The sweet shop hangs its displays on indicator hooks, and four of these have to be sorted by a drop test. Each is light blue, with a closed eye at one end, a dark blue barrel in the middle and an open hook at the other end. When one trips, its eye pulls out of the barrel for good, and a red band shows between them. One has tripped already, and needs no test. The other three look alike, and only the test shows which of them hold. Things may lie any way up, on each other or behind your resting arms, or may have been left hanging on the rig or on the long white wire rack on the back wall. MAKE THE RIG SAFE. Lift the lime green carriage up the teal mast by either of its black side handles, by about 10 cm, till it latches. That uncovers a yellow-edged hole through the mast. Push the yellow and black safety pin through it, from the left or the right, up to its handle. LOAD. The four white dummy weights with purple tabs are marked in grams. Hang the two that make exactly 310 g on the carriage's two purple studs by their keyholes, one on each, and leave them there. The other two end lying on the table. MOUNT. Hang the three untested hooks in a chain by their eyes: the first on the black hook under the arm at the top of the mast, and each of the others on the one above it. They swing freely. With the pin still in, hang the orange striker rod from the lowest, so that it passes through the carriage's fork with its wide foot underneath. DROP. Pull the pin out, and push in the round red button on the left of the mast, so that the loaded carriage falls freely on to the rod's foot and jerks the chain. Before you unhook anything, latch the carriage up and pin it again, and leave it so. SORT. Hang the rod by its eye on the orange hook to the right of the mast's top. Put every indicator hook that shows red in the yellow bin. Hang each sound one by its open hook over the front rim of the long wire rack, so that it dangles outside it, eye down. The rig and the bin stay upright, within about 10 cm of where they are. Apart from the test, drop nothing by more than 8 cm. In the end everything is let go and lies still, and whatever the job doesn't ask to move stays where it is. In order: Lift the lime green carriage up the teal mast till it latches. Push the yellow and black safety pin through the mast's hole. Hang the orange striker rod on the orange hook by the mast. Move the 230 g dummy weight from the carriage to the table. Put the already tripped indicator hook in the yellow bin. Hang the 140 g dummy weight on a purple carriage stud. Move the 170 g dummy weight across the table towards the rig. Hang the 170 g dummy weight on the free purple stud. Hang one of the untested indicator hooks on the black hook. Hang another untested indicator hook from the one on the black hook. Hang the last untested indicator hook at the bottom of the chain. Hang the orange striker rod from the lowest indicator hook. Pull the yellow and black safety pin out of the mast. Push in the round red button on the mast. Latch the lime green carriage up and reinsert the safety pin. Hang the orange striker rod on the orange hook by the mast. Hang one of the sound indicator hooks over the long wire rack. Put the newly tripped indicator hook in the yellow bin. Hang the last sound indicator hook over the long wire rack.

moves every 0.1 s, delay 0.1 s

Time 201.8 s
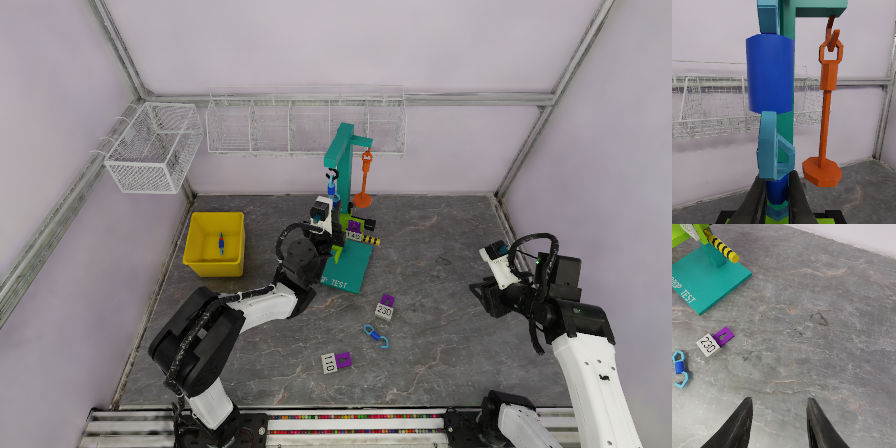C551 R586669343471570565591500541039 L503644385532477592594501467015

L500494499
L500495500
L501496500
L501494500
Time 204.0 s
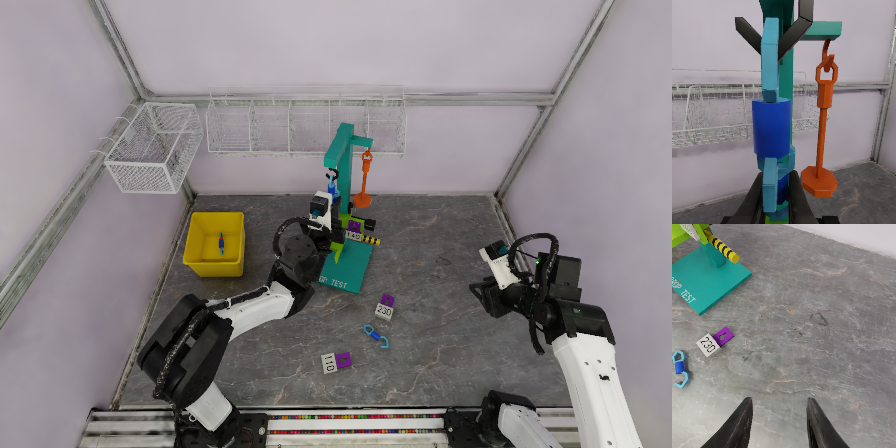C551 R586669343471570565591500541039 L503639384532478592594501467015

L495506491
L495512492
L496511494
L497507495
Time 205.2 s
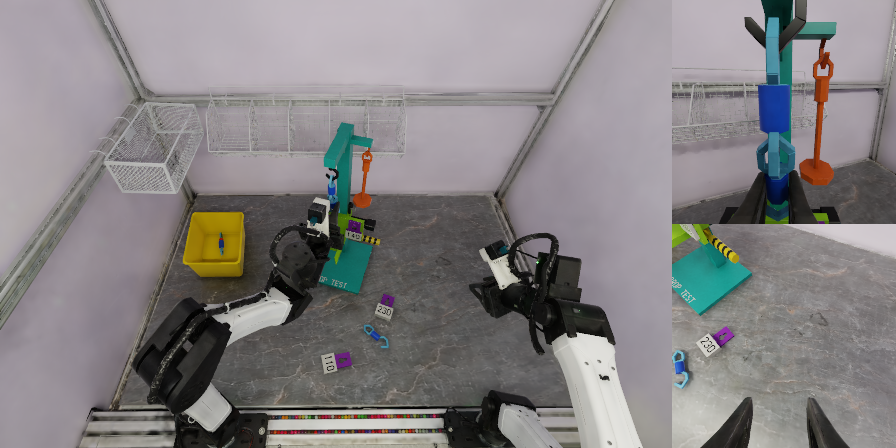C551 R586669343471570565591500541039 L501641381532477592594501467015

L499502498
L498504496
L499506497
L500507498
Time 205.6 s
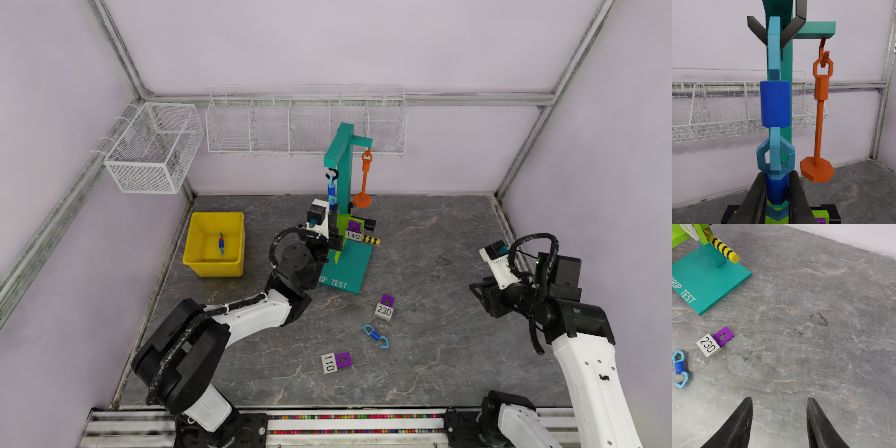C551 R586669343471570565591500541039 L501642380532477592594502467015

L501507500
L501508501
L502508501
L503508502
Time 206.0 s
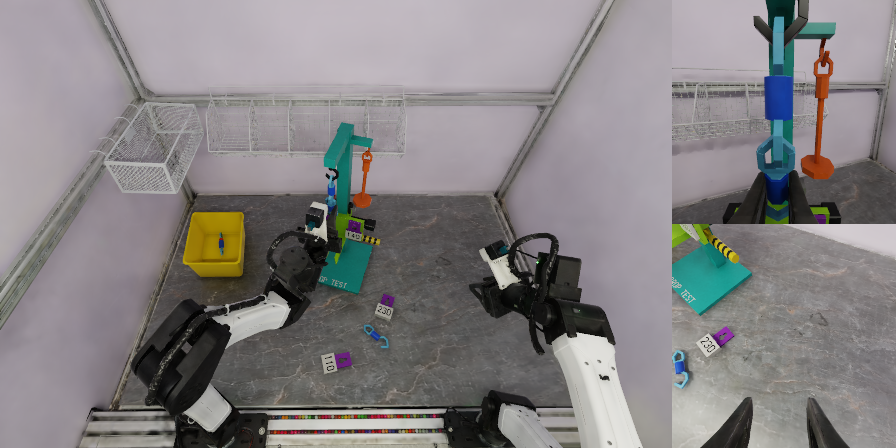C551 R586669343471570565591500541039 L500642379532476592594501467015

L503508503
L503508503
L503509503
L503509503
L503509503
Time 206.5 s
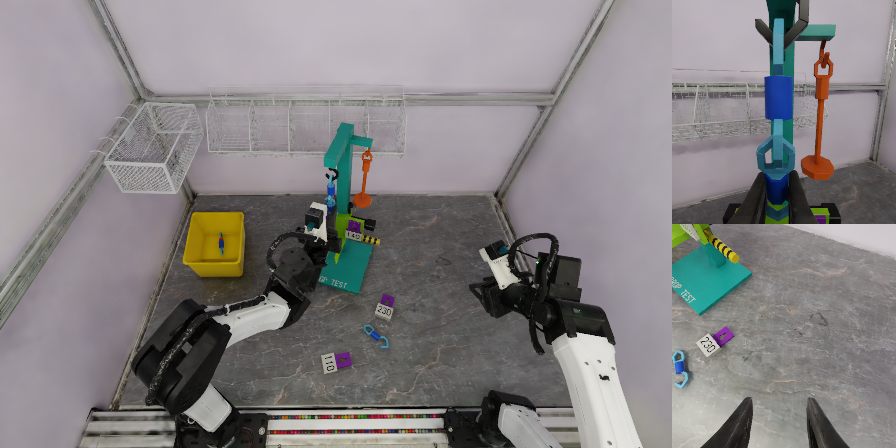C551 R586669343471570565591500541039 L500642379532476592594501467015

L503508502
L502505501
L501502500
hold
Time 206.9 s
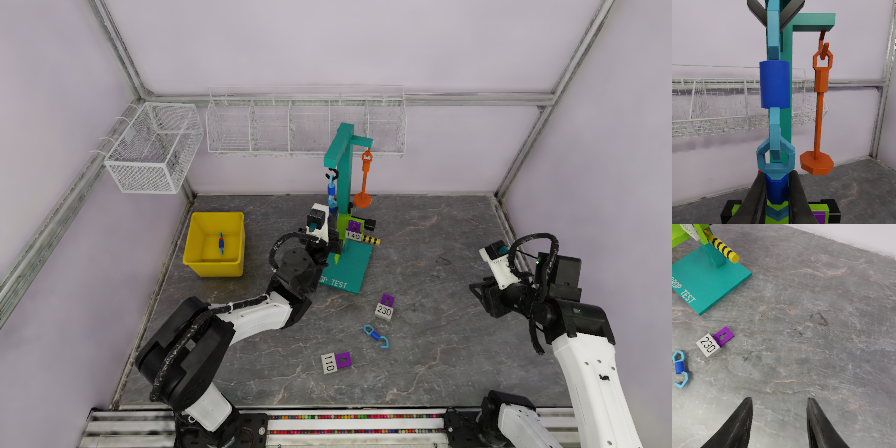C551 R586669343471570565591500541039 L501644380532477592594501467015

hold
R495508498496502497500 L500501500499501500525
R490517496492504494500 L500501500499501500525
R472528492487502491500 L496504491499500500520
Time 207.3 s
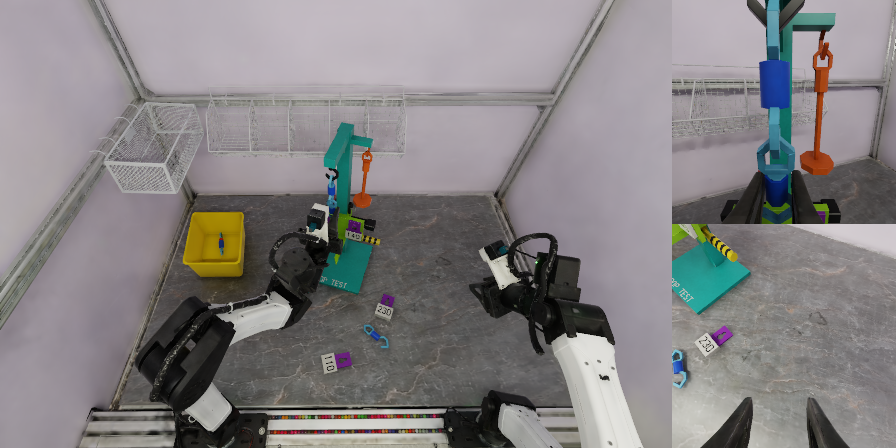C551 R584670343472572563591498542039 L501644380532477592594501467039

R461537489483502490500 L491506482
R448545485479500488500 L488517471495500502500
R443551483477499486500 L486518465492502503500
R440553480475497485500 L477522466485503506500
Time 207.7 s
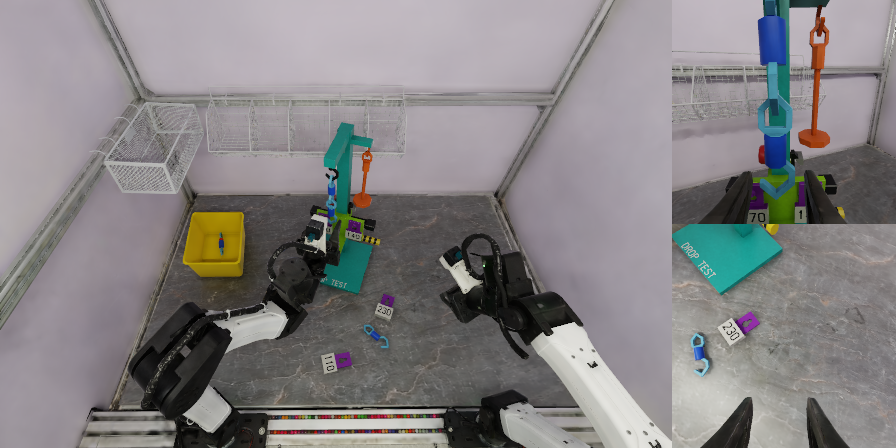C551 R564680339473585546584497555039 L499651372534484592594503466040

R439548481477496484500 L470531469477504510500
R442541484480495485500 L463533471473504511500
R444539485482494486500 L461538471471506512500
R458539487484494487500 L461544471469508512500
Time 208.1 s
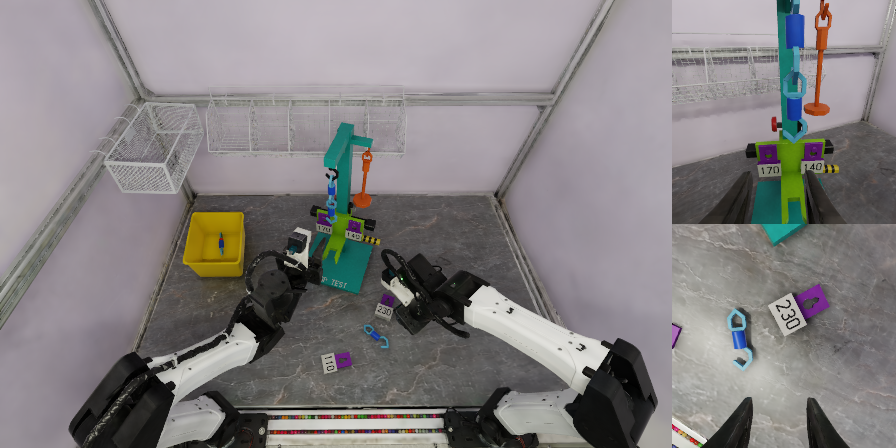C551 R544695334483596521576499565039 L489653363536498593593504464040

R467537488485494488500 L462549468467510512500
R480528491488496490500 L461550465466511513500
R486521492491497492500 L460547462465513512500
R495512492494499495500 L456538461466513512500
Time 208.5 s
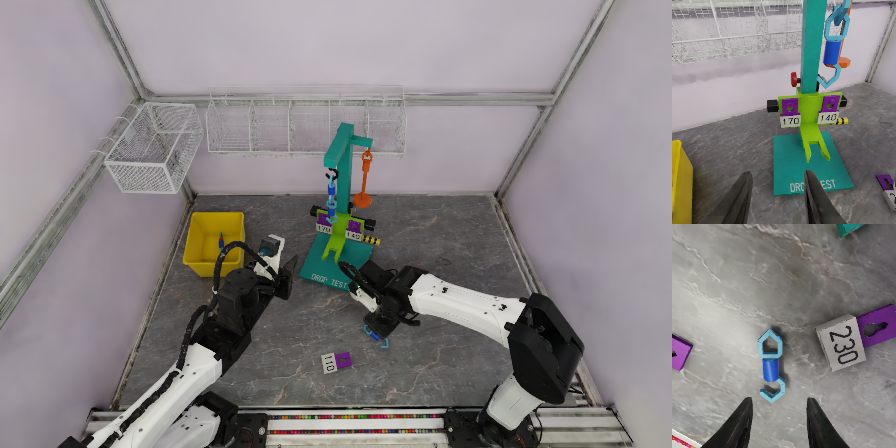C551 R531707333493600507570500571039 L470663355537529588591504460040

R501506491495500496500 L453529460468514511500
R504503492496501497500 L453524462471513510500
R504502492496501497500 L455522464473512509500
R504503492496501497500 L463518469477511507500
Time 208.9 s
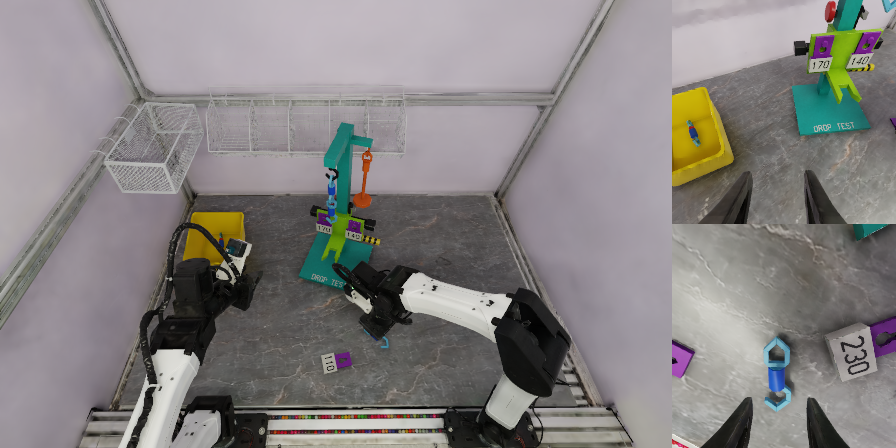C551 R530708333494600506570500572039 L448668349532556577591504459040

R504503492496501497500 L469514474481509506500
R504503493497501498500 L479508482487506503500
R503502495 L484500488492504502500
R502501497 L494494493497503500500
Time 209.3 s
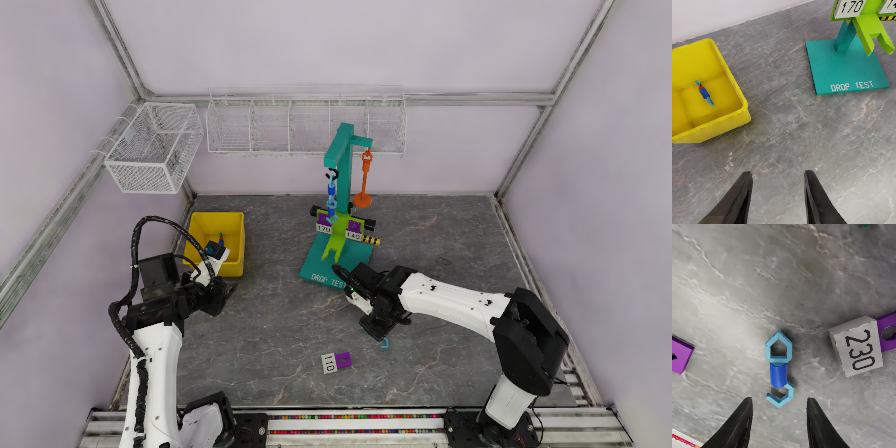C551 R530708331496600504571500571039 L437673345529570565590501457040

R501501498 L499493495499503499500
L504493495500503499500
L504493496500503498500
L504492497
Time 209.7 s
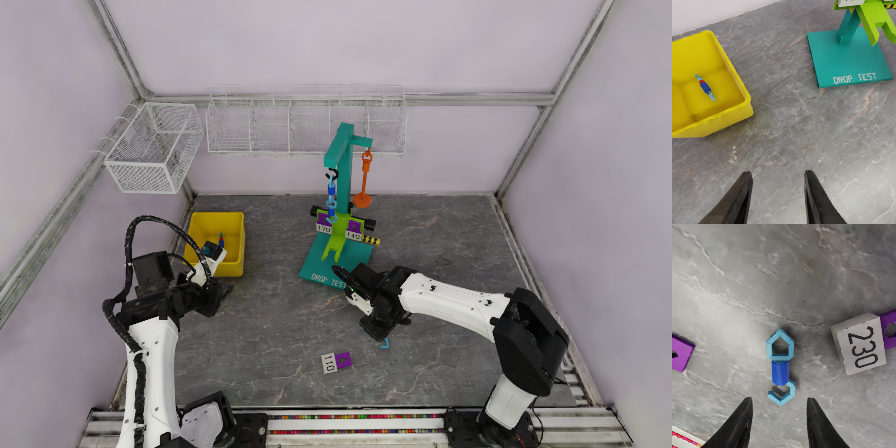C551 R530708331496600503571501571039 L436673344529572563590502456040

L503492497
L503493498
L503496498
L502498498
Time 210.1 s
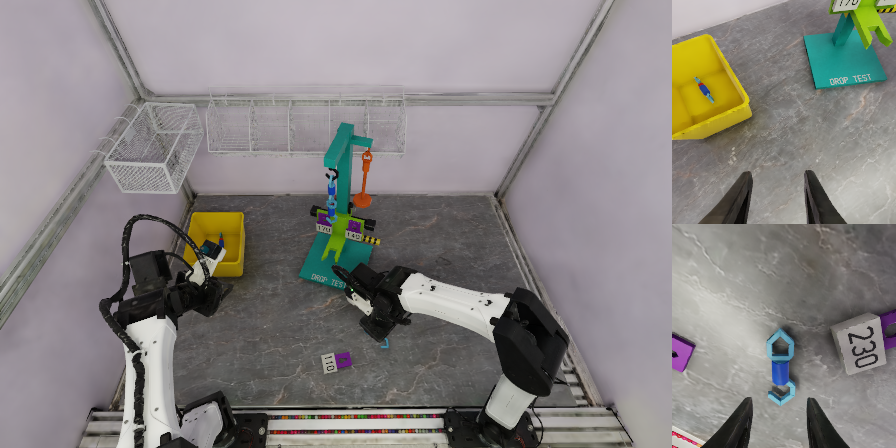C551 R530708331496600503571501571039 L436671344532571563589500455040

hold
hold
hold
hold
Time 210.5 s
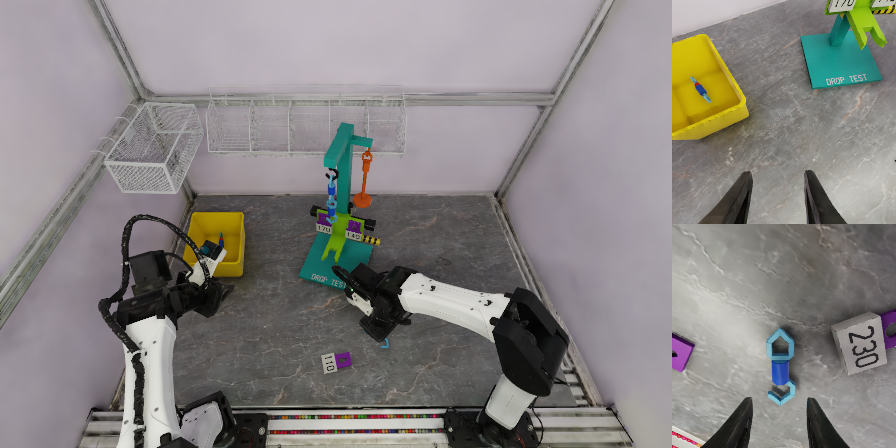C551 R531709331496600503571501571039 L437671343532571562589500454040

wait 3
R499508502
R498515502500500499500
R497518502
R497518503
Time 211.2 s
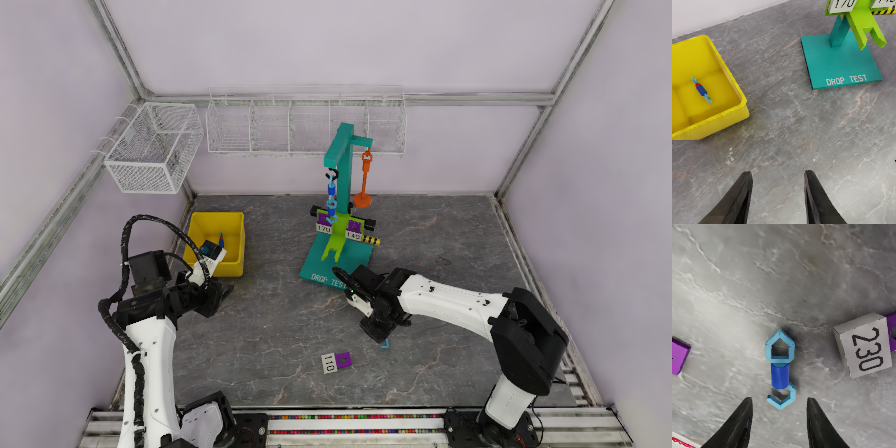C551 R531712331497600502571500571039 L436671343532571563589500454040

R497516502
R498513503
R498510502
R498510502
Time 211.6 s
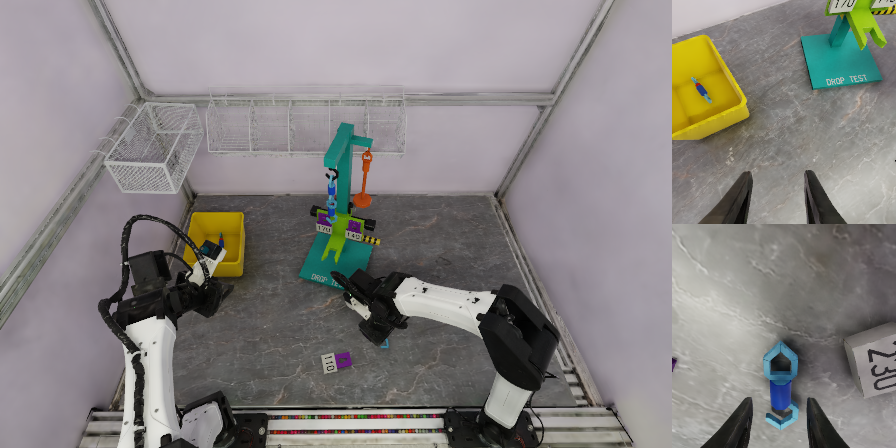C551 R530715331497600502571500571039 L436671343532571563589500454040

R499510502
R499512501
R500512501
R500508501
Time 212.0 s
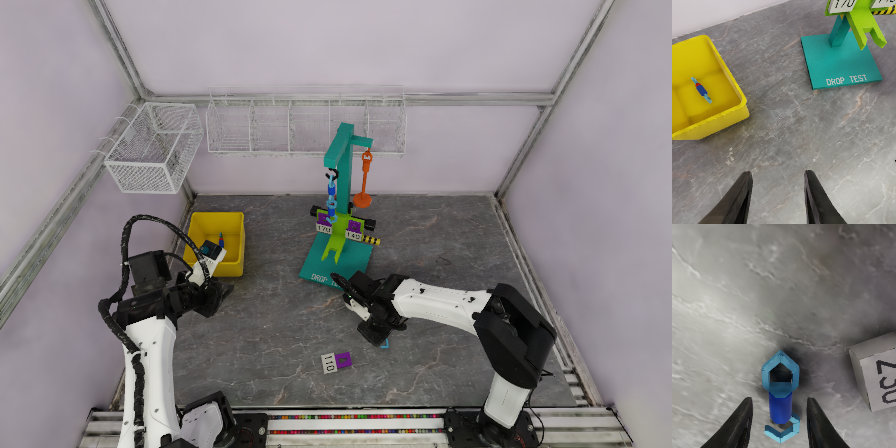C551 R530718331497600503571500571039 L436671343532571563589500454040

R500505501
R500503502
R500503501
R500503501
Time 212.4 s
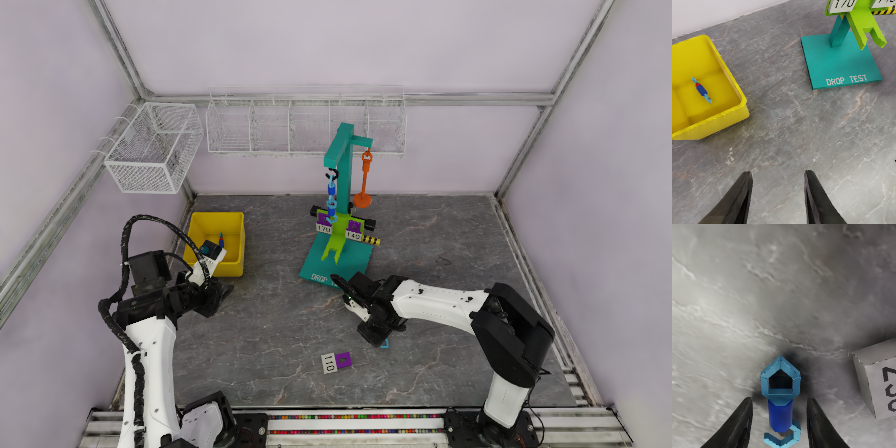C551 R530718331496600503571500571039 L436671343532571563589500454040

R501503500
R501503500
hold
hold
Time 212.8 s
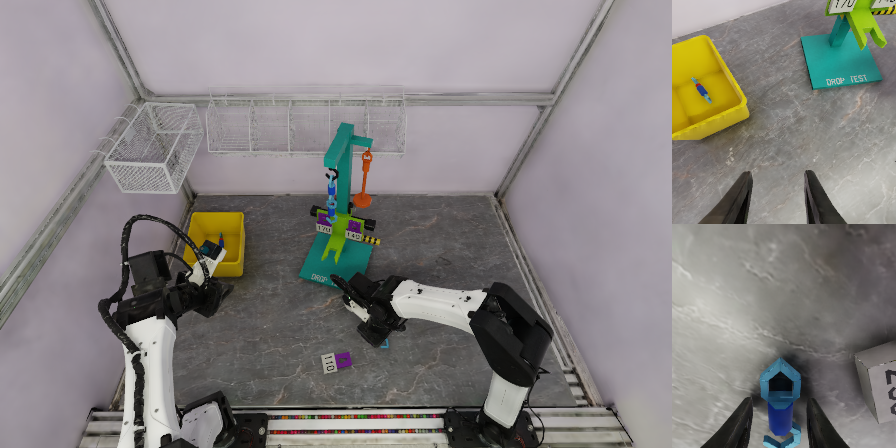C551 R530719331497600503571500571039 L436671343532571563589500454040

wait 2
R500500500499501500469
R500500500499501500469
R500500500500501500483
R500499500500500500494
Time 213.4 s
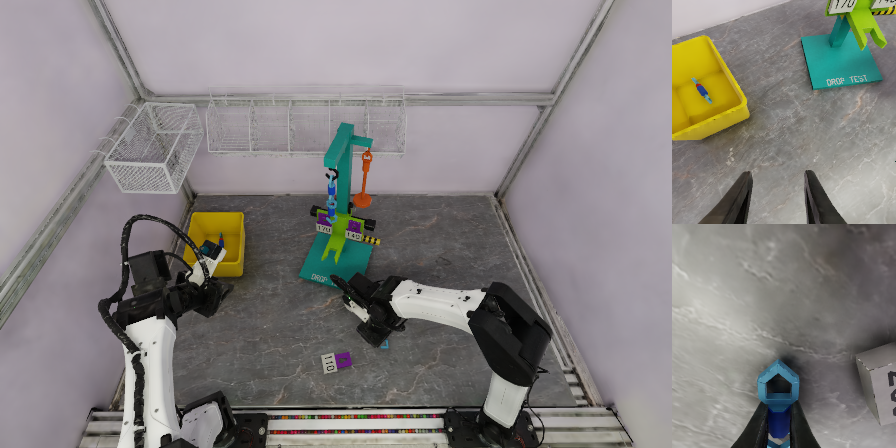C551 R530719331497600502571500570015 L436671343532571563589500454040

R500499501500500500494
R500499500500500500494
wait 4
R501489499
R503478497498500499490
R493464505503500507490
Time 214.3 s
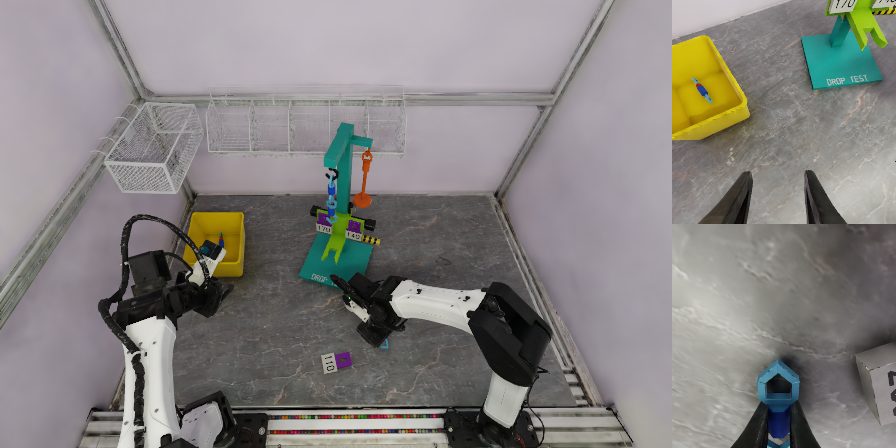C551 R530719331498600502571500570015 L436671343532571563589500454040

R483452514509501516490
R475448523518501529490
R470450528524500538490
R477456529527500540490
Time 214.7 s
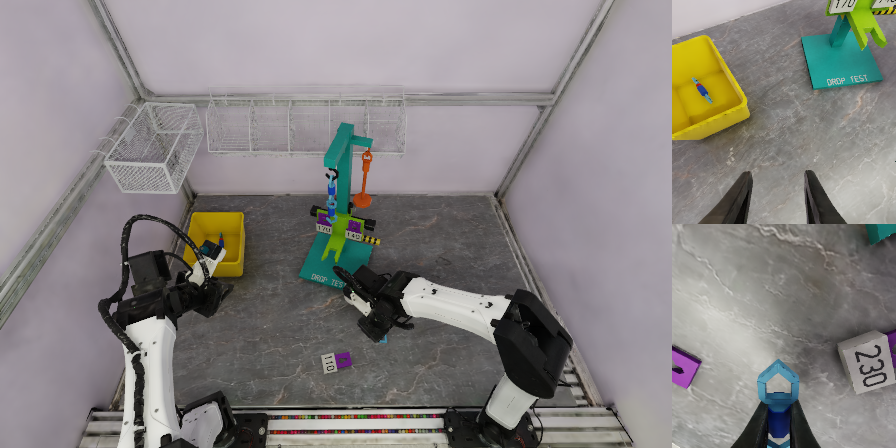C551 R527707333480597513571505570015 L436671343532571563589500454040

R481457530529499539490
R482450534532497538490
R482442537536496538490
R483435539538494538490
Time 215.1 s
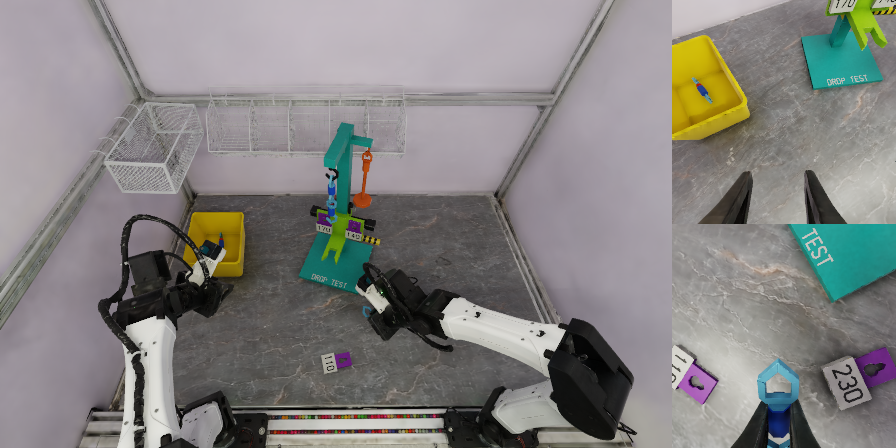C551 R527702338456584531570511570015 L436671343532571563589500454040

R486430539540492537490
R487427540541490535490
R487425539542488534490
R485424537542486532490
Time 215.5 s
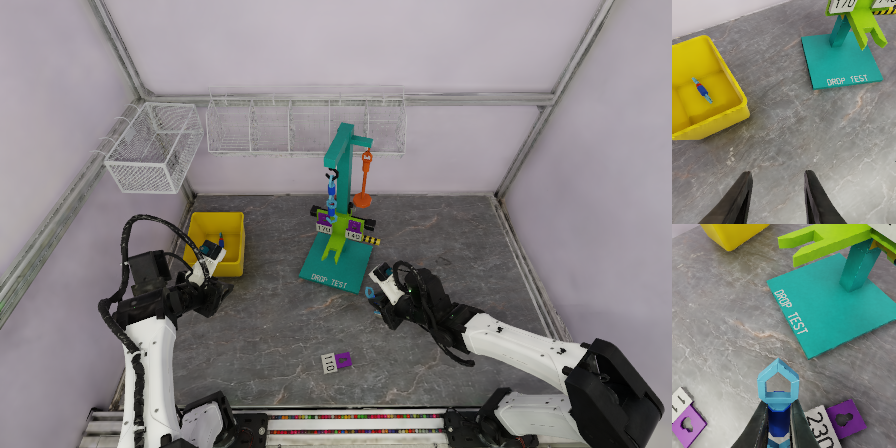C551 R526690349432552551564509576015 L436671343532571563589500454040

R483426535540484531490
R479432534537482530490
R476435533534480529490
R468438534530480529490
